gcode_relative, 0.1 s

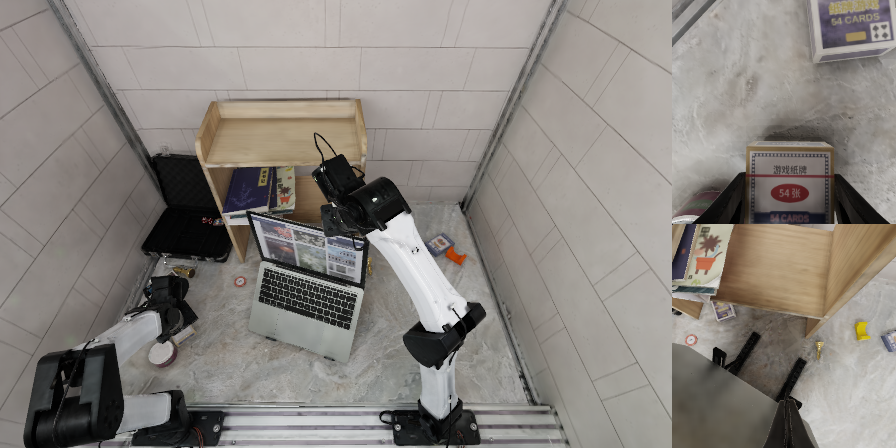R 358 -82 362, 59 10 -80, 19 -98 1, 0. L 255 390 35, 32 33 -89, 68 -73 -2, 57. Camera -120 -64 909, 65 -1 -76, 0 -100 0

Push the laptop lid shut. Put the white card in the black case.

T1 G91 G1 X-18.2 Y7.1 Z-1.2 A0.1 B-0.2 C0.0 S0.0
T2 G91 G1 X18.8 Y3.7 Z9.3 A-0.8 B-1.1 C3.1 S51.1
